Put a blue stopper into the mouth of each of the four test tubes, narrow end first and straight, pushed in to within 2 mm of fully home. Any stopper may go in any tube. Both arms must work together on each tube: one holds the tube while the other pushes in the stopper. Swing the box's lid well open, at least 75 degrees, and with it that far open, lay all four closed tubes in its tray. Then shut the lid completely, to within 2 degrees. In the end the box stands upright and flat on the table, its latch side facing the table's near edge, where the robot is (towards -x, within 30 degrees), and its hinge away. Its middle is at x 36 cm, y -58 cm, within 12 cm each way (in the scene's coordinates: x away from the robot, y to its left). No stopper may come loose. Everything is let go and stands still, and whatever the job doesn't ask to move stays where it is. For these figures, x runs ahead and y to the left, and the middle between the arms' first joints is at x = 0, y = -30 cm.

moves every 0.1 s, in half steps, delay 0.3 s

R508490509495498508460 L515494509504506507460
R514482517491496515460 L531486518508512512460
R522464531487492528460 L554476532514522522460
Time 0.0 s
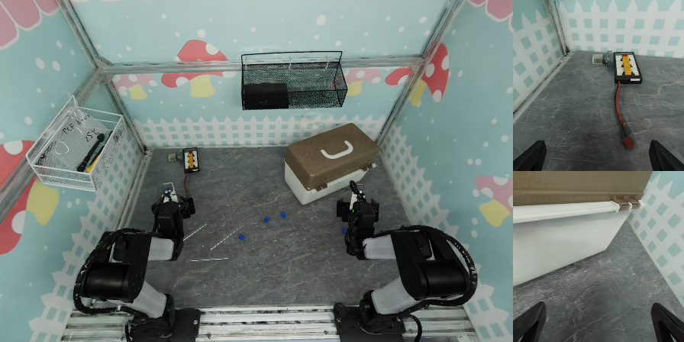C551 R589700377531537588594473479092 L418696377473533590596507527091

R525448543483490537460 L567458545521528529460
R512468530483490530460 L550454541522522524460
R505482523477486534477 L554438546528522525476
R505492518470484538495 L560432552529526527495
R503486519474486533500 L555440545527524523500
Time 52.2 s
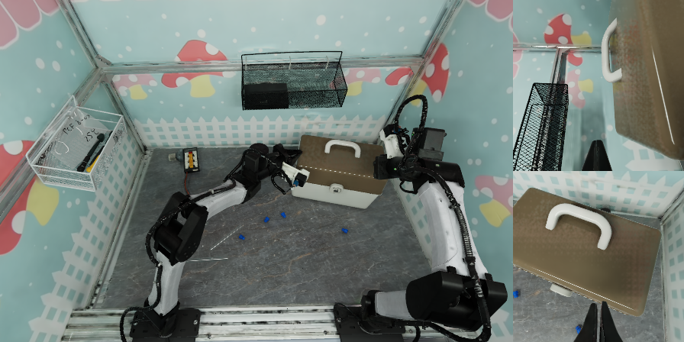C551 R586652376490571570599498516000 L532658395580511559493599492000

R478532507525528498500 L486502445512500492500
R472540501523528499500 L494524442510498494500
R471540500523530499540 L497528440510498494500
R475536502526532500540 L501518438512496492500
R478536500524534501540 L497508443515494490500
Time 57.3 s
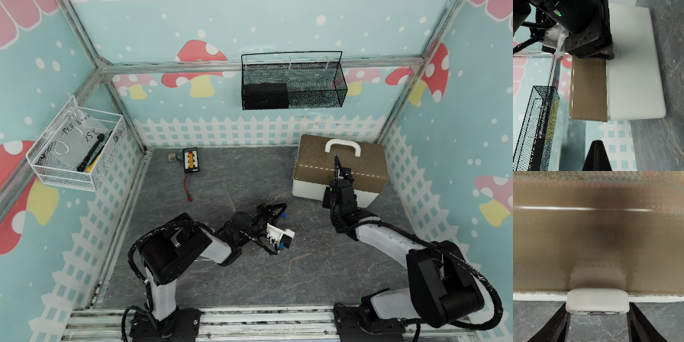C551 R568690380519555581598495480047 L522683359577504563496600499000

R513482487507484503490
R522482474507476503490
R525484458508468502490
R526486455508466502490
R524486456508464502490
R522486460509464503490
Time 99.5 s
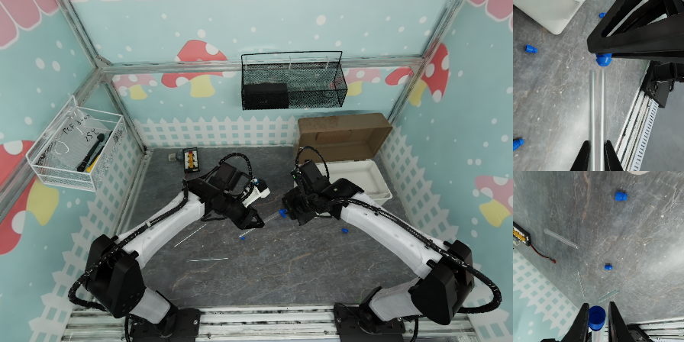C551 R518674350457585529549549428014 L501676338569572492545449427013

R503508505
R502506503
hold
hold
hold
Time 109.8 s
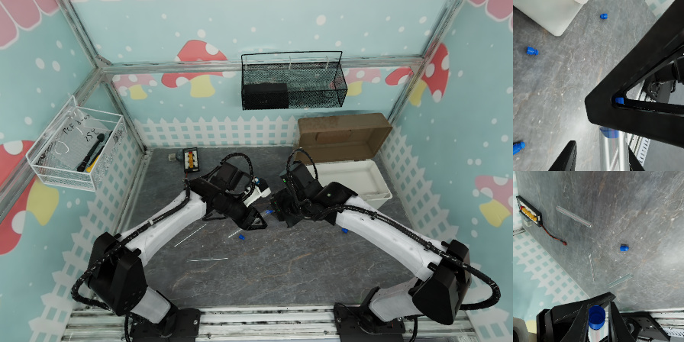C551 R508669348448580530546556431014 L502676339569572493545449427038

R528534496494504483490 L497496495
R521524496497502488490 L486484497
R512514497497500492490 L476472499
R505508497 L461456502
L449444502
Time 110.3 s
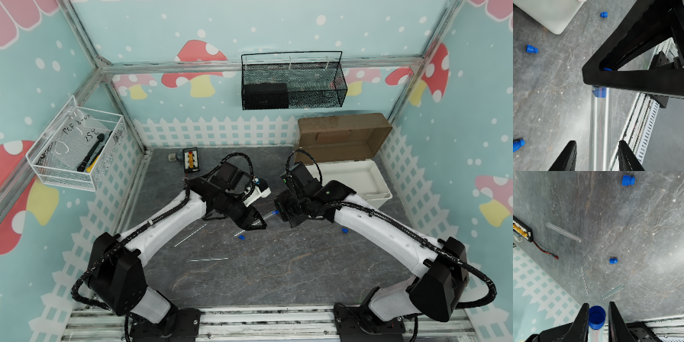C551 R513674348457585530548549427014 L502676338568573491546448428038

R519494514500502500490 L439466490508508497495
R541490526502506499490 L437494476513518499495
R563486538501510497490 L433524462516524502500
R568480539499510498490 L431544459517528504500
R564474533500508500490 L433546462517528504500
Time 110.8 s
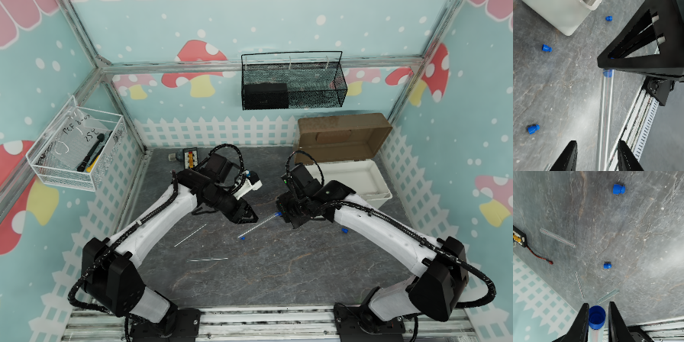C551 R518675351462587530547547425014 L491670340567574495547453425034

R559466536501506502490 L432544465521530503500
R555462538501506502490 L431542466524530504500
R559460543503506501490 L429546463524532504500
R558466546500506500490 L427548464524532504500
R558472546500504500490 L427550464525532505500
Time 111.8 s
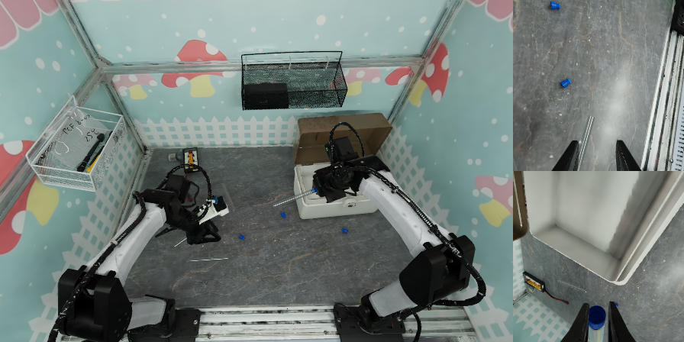C551 R549670371475590535535542416014 L463685331560580499528478406034

R557480549500506500490 L431552459523534506500
R559484548499506498490 L434552459522534508500
R560490549500506500490 L455556463516530506500
R560496549500506500490 L474560467511524502500
R559502548500508500490 L487566473507520500500
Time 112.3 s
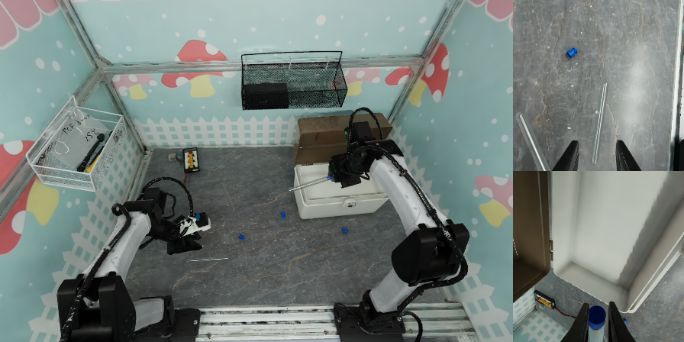C551 R562668381481591536530540413014 L449693328556583503518492402034

R557506549502508499490 L493548481504512500500
R557510549502508499490 L497530488502508499500
R560514549503508498490 L500516488
R561520551503508498490 L502514484
R560528552505508497490 L503514482495502496500
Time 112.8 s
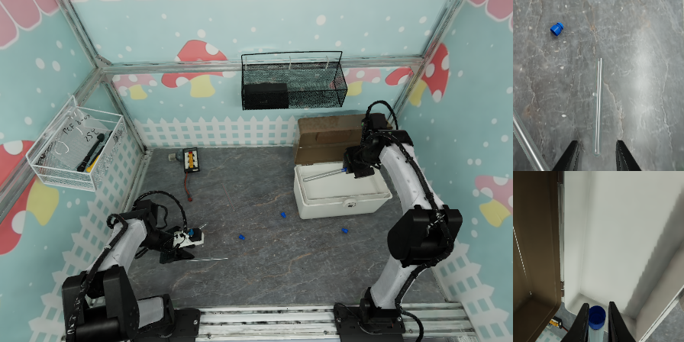C551 R576671390486593535524537410014 L445701325554584504508499400034

R552524552507506496490 L503514482493502497500
R531528542508504497490 L504510483493502497500
R516528532511502498490 L502506489
R503528524511500498490 L502502492
R502528518507500500490 L503500493
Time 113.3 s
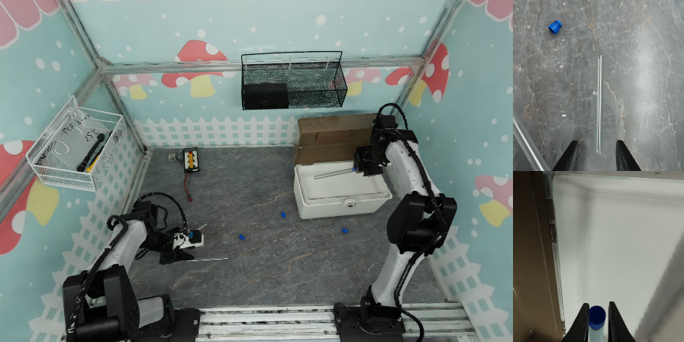C551 R589680397490594533518534408014 L445703324554584503506499400034

R500516519510500501490 L504500495
R500510519510500501490 L502500496
R500512514507500500490 L502500496
R499508513507500500490
R499502513507500500490
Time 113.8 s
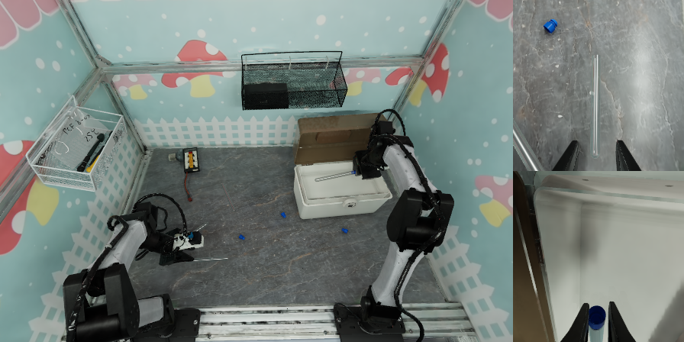C551 R589687398491594534519535408014 L445703323555584502506498400034

R499506513507500500490
R499506513507500500490
R499506510506500501490
R498500508506500501490
R498496508506500501490
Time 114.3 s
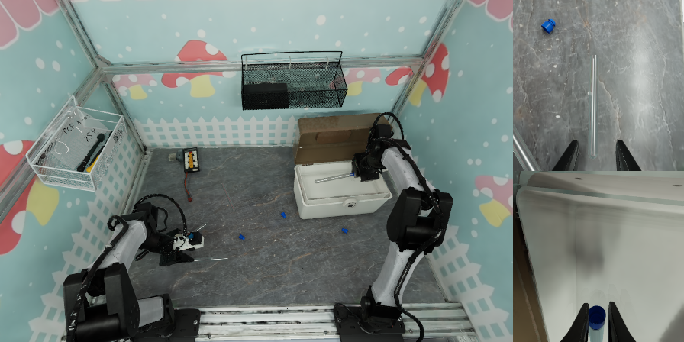C551 R589689399491593534519535408014 L445703323555584501506498400034

R498496508
R498494508
R498494508
R497494507
R498496504
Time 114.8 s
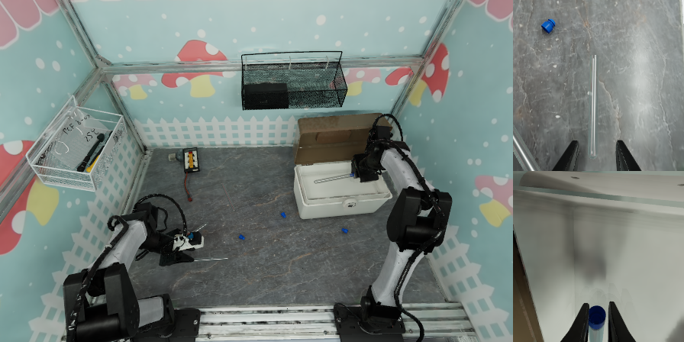C551 R589690399491593535519536409014 L445703323555584501506498400034

R497496502
R498496501
R497496499
R497496499
R497496499
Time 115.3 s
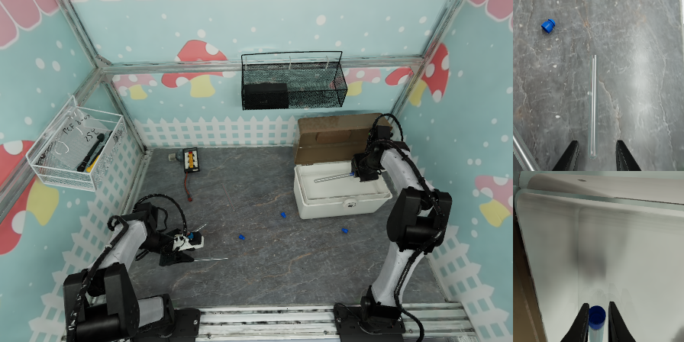C551 R589690400491593536519537409014 L445703323555584501506498400034

R498496501
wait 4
R500496500500500500514
R500496500500500500512
R500498500500500500510
hold
hold
hold
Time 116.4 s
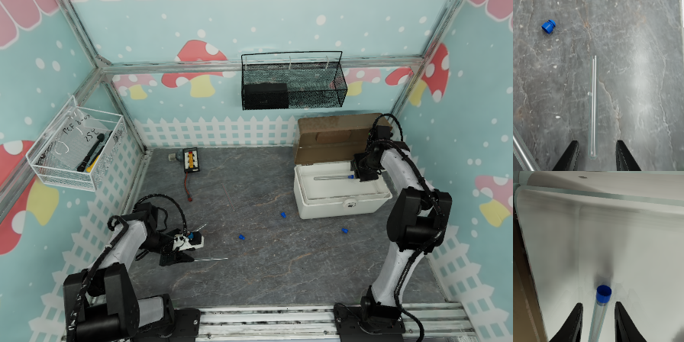C551 R589690400491593536519537409025 L445703323555584501506498400034

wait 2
R500472500
R500446500
R484422489502492499508
R468418473500484496508
R445452447494472494500
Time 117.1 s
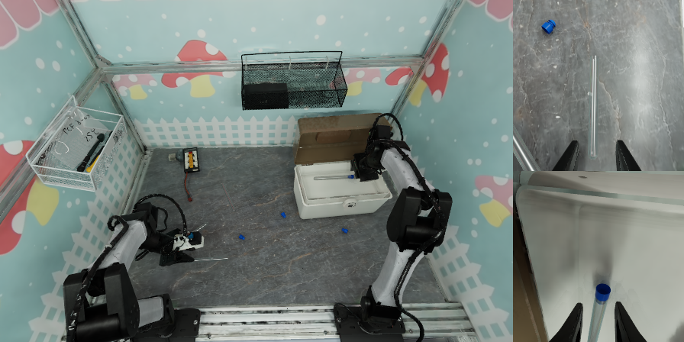C551 R589686400491592537519538409025 L445703323555584501506498400034

R428472437495464492500
R428490439496462491500
R428506439494460490500
R432514442495460489500
R438516447496464491500
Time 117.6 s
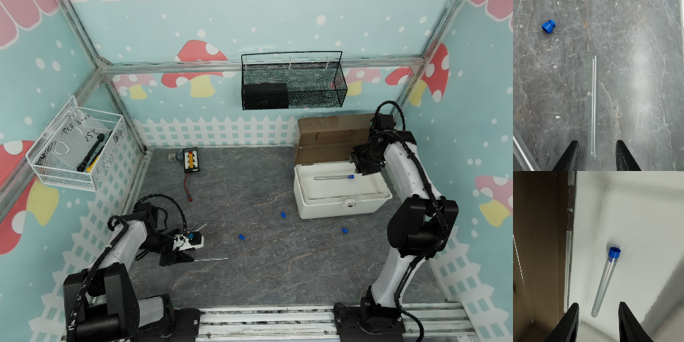C551 R579674393488592537533539414032 L445703323555584501506498400034

R435512447498460489500
R433504451501458487500
R441506457502462489500
R439506456501460487500
R439508456500458486500
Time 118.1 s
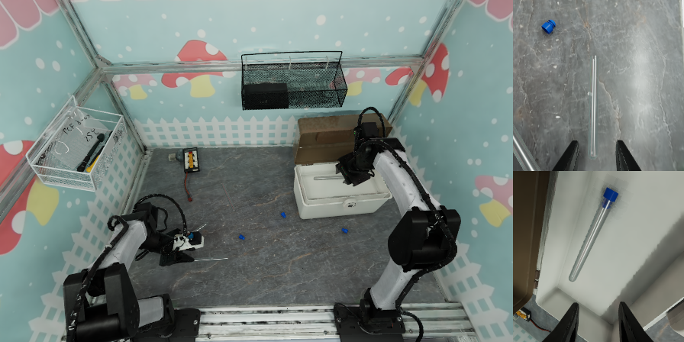C551 R567676383484594531551535422032 L445703323555584501506498400034

R451508465501466487500
R445510459499462487500
R444510457499458484500
R434508457499450484500
R430506454498446482500
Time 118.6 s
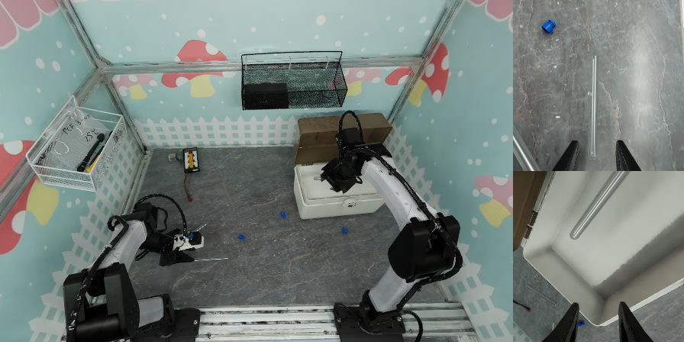C551 R553675376481594528571533438032 L445703323555584501506498400034

R437504462498446482500
R440500470501446483500
R441500478501446483500
R442510480498446482500
R442522480496444479500
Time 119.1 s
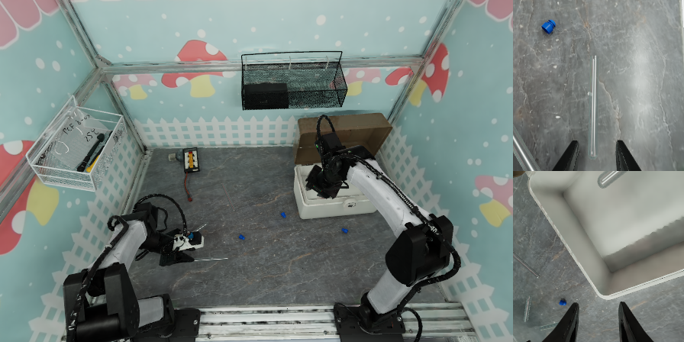C551 R540674368479595523588528462032 L445703323555584501506498400034

R441526478496444479500
R442530476497444481500
R442532476497444481500
R442536473497444481500
R441540474497444481500
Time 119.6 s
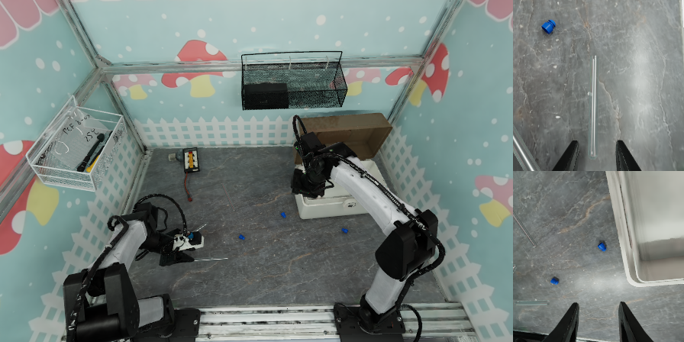C551 R526674364480597516598521496032 L445703323555584501506498400034

R441548471497442481500
R443552470498442482500
R442558468500442481500
R442560468500444481500
R438564471501444483500
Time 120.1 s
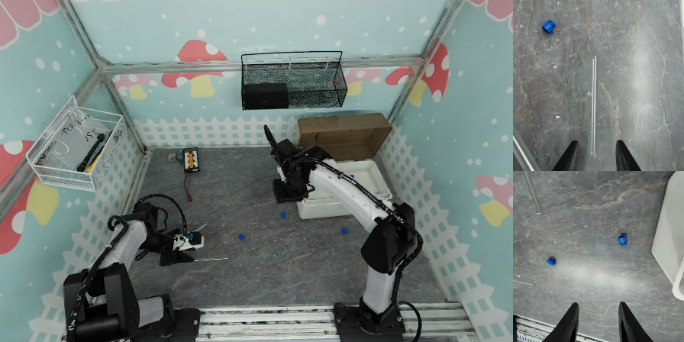C551 R514680358484598509595513529032 L445703323555584501506498400034

R437566472502444484500
R438568473502444484500
R435568473502442484500
R435568473501442487500
R436568470501442487500
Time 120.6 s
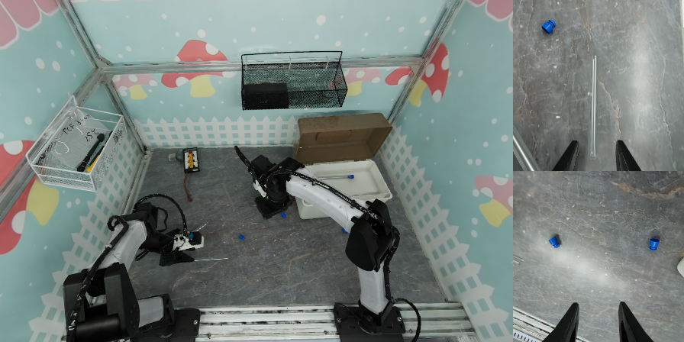C551 R502690350490599503581506559032 L445703323555584501506498400034

R457552480501458490500
R460548483502462489500
R464546485502464489500
R463546483502464489500
R471552485500472488500
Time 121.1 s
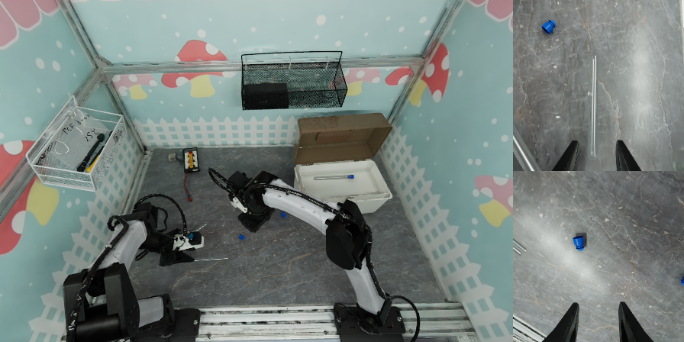C551 R492698346494600502563503577032 L445703323555584501506498400034

R482552490499482491500
R487548499497488492500
R489544502498490494500
R490544499498492494500
R492542498500492496500
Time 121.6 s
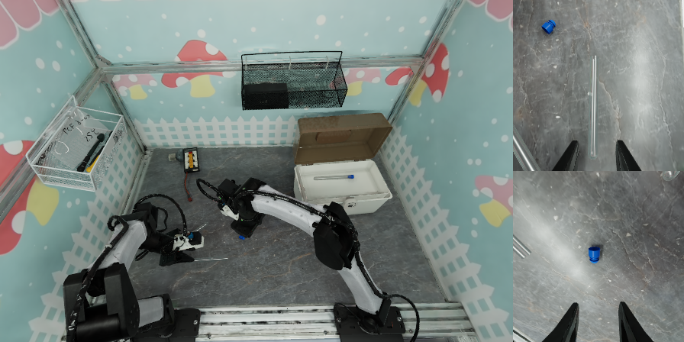C551 R487703344497600502552500585032 L445703323555584501506498400034

R492542498500494496500
R491544497498492494500
R496544493497494492500
R497540492497494492500
R497532492498494494500
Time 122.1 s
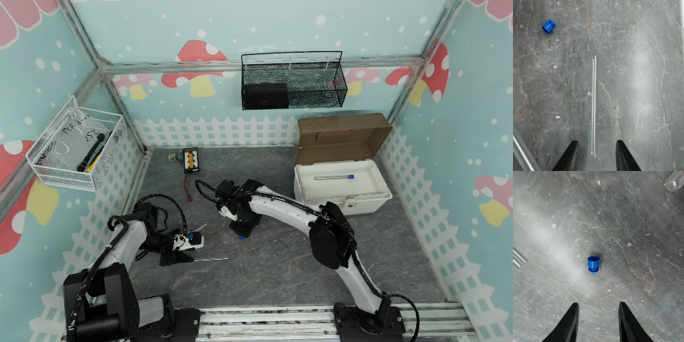C551 R485706345496600503551500586032 L445703323555584501506498400034

R497528492498494494500
R499528491498494494500
R501528490497494492500
R501524490498494494500
R501518494500496496500
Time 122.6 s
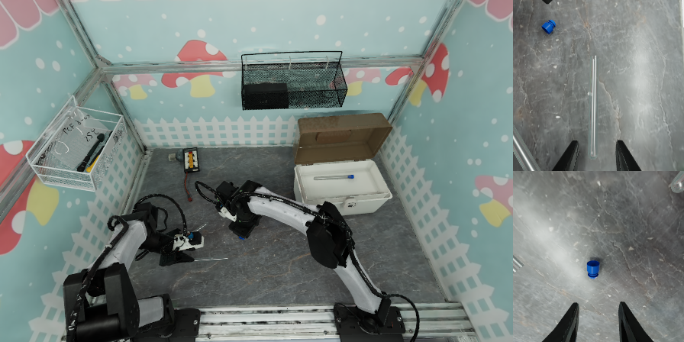C551 R485708345496600502551500586032 L445703323555584501506498400034

R502508499
R504504500
R504504500
R506504498
R502500499
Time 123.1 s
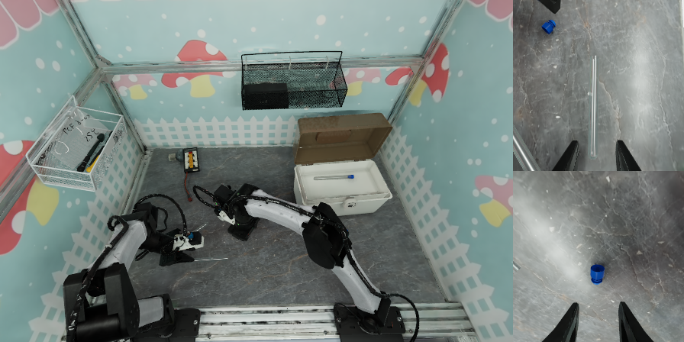C551 R485711344498600502548499588032 L445703323555584501506498400034

hold
hold
hold
R485510507499506498500 L517516504
R473522513499510498500 L531534508
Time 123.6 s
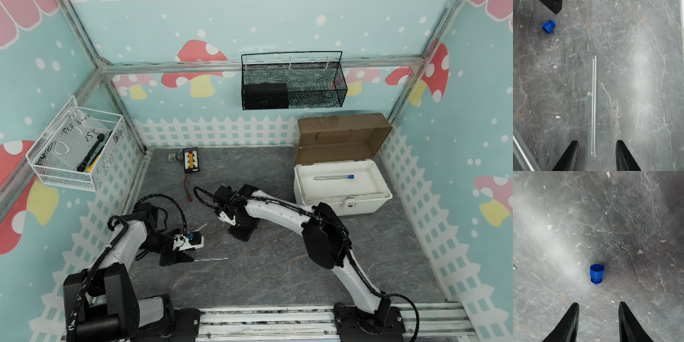C551 R485711344499600502548499588032 L445703323555584501506498400034

R468530516500510500500 L545550511
R473532510499510498500 L544552517
R482522505500510500500 L537546524502492499500
R482514505501508502500 L526542526502492499500
R488510503501506502500 L520536523503492498500
R488510503 L515532519502494499500
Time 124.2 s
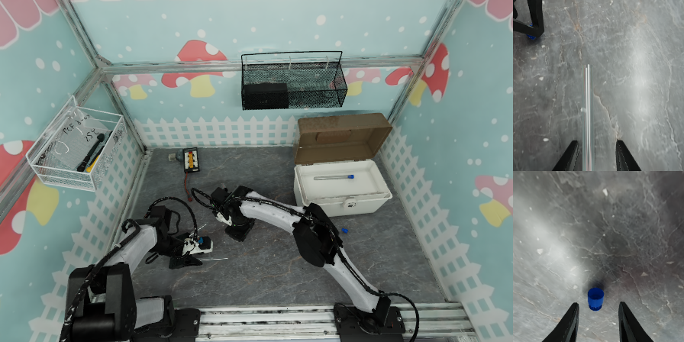C551 R481718346501600501551499586032 L452711323554584499503497400034

R488508503 L511524514501494497500
R489508505 L508522512
R492510503 L504522509
R494514502 L503522505
R496512500 L502516503
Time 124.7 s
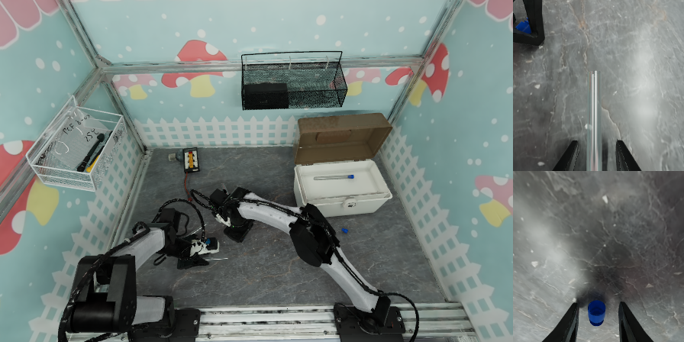C551 R480720346500600501552499585032 L455716325554584502505498400034

R496518498 L504516502
R498520497 L504520502
R500520496 L503518501
R500516496 L503514501
R498514497 L503508501
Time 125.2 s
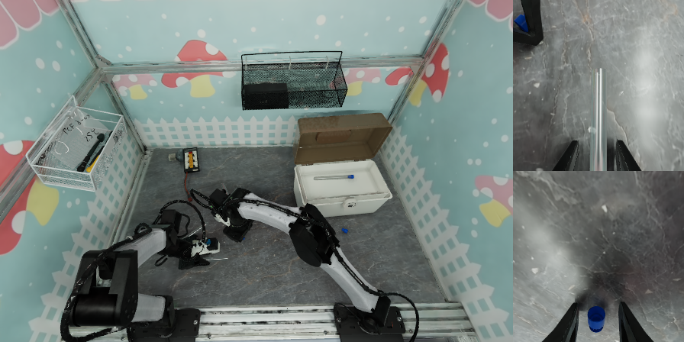C551 R480721347499600502552499585032 L455720325554584502506499400034

R498514497 L503506501
R498514497 L503506498
R499514498 L503506498
R498514497 L503504498
R498514497 L502504499
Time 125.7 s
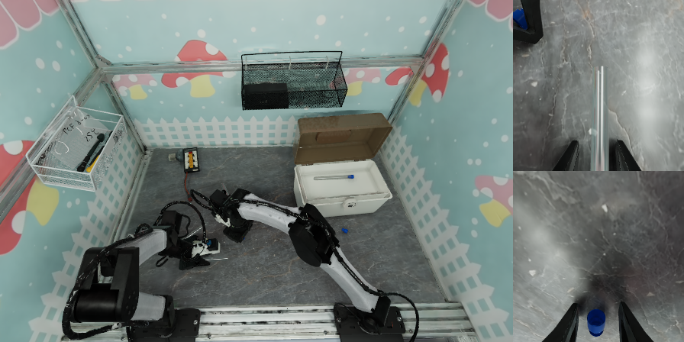C551 R480721347499600502552499585032 L455720326554584503506499400034

R498514497 L502502499
R499514498
R498514497
R500514496
R500514496
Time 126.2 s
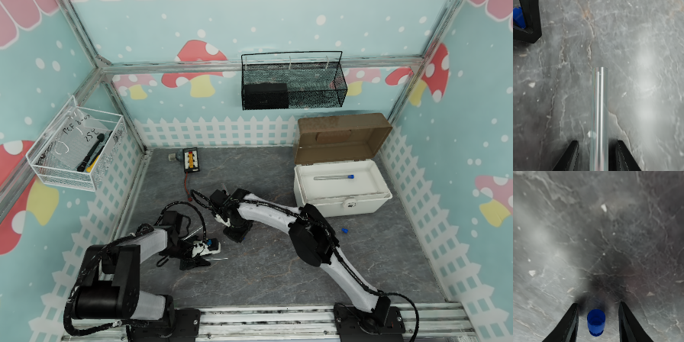C551 R480721347499600502553499585032 L455721326555583502507498400034

R500514496
R500514496499500498467 L499500498501500502467
R501514497499500498467 L499500498501500502467
R502514499499502498487 L498500497501500502486
R504514500499502498487 L497500499501500502488
R504514500499502498487 L497500499499500503488
R504514500 L497500499498500501488
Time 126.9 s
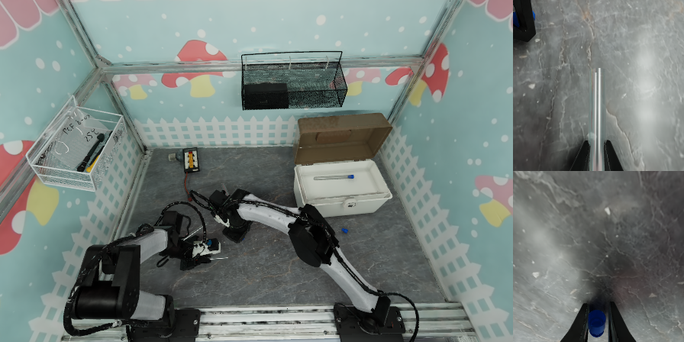C551 R479721347499600502553499585014 L456721326555583502507498400013

R506514498
R506514498
R506514498
R506514498
R506500498 L498490501
R505486497 L498480501
R506462498 L499454503
R504438500 L499430510
R529428508498514501490 L520420509501490494490
R555430515498526504490 L538426497491478489490
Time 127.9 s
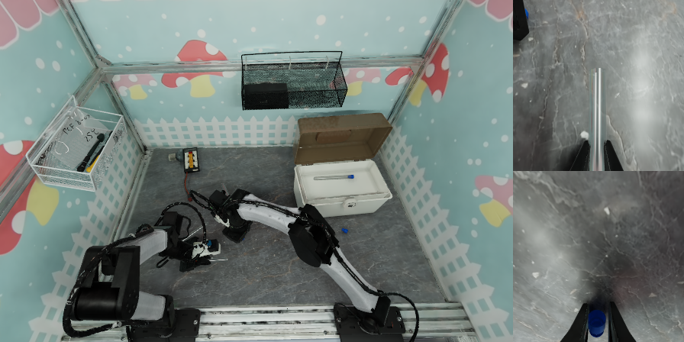C551 R479720347499600502553499585014 L456718324555583500507496400013

R585444514497538507490 L556448483480468484490
R593440523500548512490 L566460484474458478490
R557438530506538517490 L551474494480464480490
R539434520509540521490 L553480494478462476490
R538434507507542522490 L562476501477460475490
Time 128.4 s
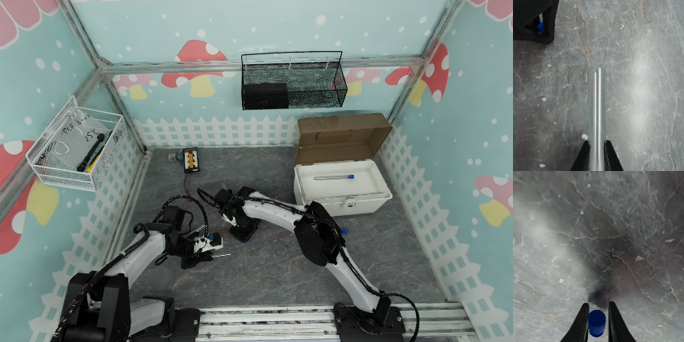C551 R494717347504600498567499575014 L463708322558582502518490402013

R549424480504548521490 L571472500476458470490
R548408474505552523490 L577466501475458469490
R528416489506542520490 L556470509480466472490
R526418485506542520490 L557470511480468472490
R534424476504544517490 L560470509478470469490
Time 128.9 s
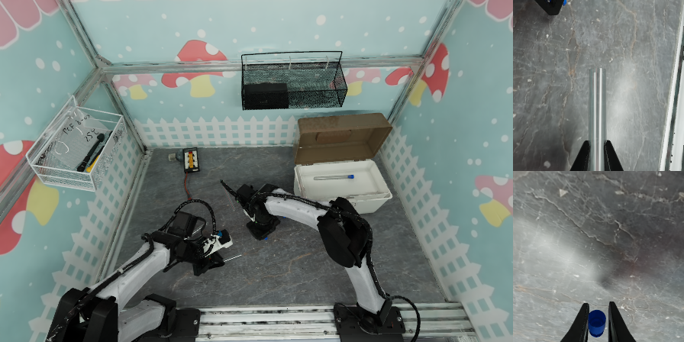C551 R504712344500600499582501558014 L472706318564577502535473410013

R538436473501538513490 L553472509483476473490
R540424474503542515490 L559466507481476470490
R544420472501546516490 L565462508477474467490
R539438475499538513490 L555468508483482473490
R541436476499540513490 L559464507479482471490
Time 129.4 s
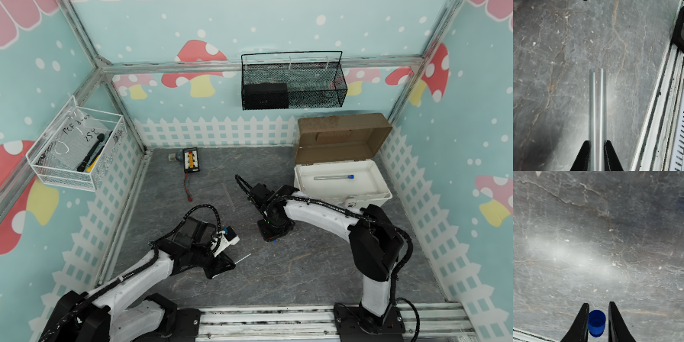C551 R510702339493600503592505538014 L480704317571570501546455423013

R543440475499546513490 L562462508475480469490
R548446471498552511490 L570462502467482467490
R548444474499556513490 L574462497461484465490
R540454484500558514490 L575458502460484464490
R537466491499558513490 L574456500460484464490
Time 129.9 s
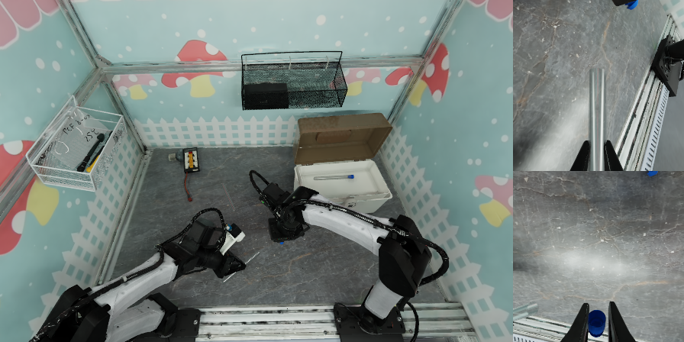C551 R518694334489599505599511510014 L491702314580560496547434442013

R530476502499558513490 L569456508468486466490
R523482509500558514490 L567456516476490470490
R516490518501560516490 L549458521488492474490
R511494524504560517490 L534460519499496479490
R505496530504558517490 L525458520507498481490
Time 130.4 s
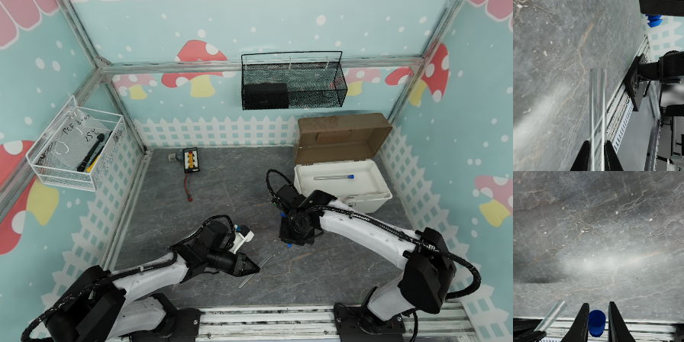C551 R523692332487599506597514480014 L500701312586550490544417465013

R501496535505558518490 L521462515511500484490
R497494533506554517490 L519466514512502485490
R497496528505552516490 L518468513512502485490
R491492515506538513490 L515472512511502488490
R488486508505524508490 L513476509508502490490
